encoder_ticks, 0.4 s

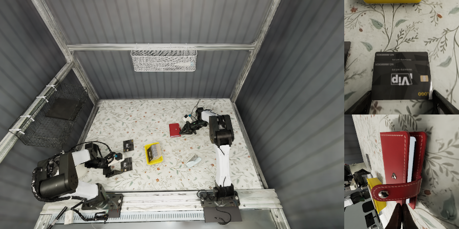R joints 5 134 94 -53 -55 -4, 402 -129 29, -12 82 -56, 5 -56 -82, 0. L joints 19 85 28 -37 40 98, 189 257 14, 15 -63 -76, -97 -22 0, 84. Camera -124 -59 886, 63 -1 -78, -2 -100 -1
2101,3578,3113,1444,1419,2003,0,2263,3013,2365,1622,2501,3158,84

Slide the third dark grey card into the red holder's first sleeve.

2074,3585,3093,1452,1379,1977,0,2263,3013,2365,1622,2501,3158,78
